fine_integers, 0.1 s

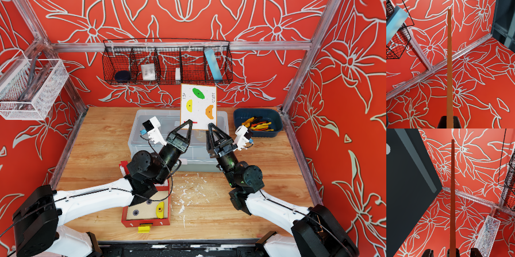R 299 -107 368, 71 45 54, 50 21 -84, 29. L 302 -39 385, 79 -51 34, -50 -19 85, 4. Camera -132 -56 877, 64 1 -76, 0 -100 -1
29898,-10716,36810,-9443,4613,-10021,2943,30231,-3910,38451,12710,3547,12423,386

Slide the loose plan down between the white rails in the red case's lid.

27156,-12324,34610,-9515,4545,-10080,2972,30231,-3910,38451,12710,3547,12423,0
